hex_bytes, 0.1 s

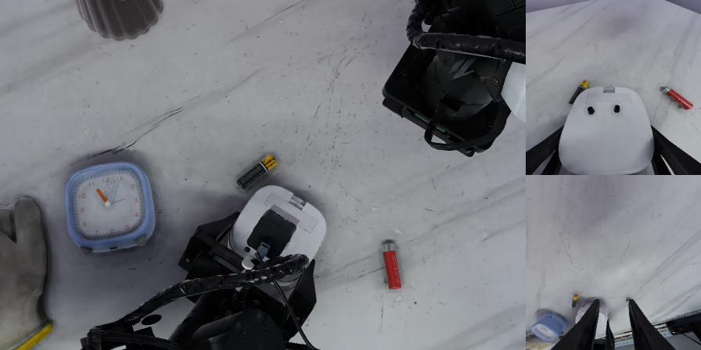R 159 642 180, -1 100 1, 84 1 -53, 36. L 4 715 59, 41 62 67, 84 1 -54, 91. Camera 753, 0 98 19, 100 0 0

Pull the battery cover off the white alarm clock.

800800800800800800A207CD7F280181181B8042CB
